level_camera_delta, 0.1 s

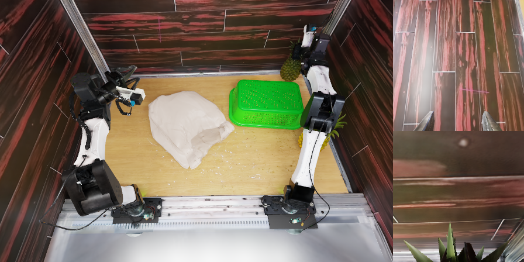R 472 648 873, 0 28 96, 100 0 0, 9. L -237 524 567, 65 2 76, 0 100 -3, 46. Camera 884, -2 85 52, 100 3 0

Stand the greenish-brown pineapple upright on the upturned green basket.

R497479493499500500491 L500500500500500500500
